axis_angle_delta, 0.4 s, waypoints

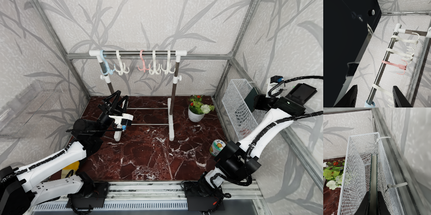R 311 -549 398, 87 -11 -48, -15 -99 -4, 10. L 268 87 455, 63 -56 54, 38 -38 -84, 49. Camera -147 -76 843, 67 -1 -74, -1 -100 1

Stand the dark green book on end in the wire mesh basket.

right position: 0.0 0.8 -0.6; rotation: -0.32 0.44 0.84 0.6; gripper: 0.0
left position: 0.0 0.0 0.1; rotation: 0.46 -0.82 -0.34 0.2; gripper: 5.0
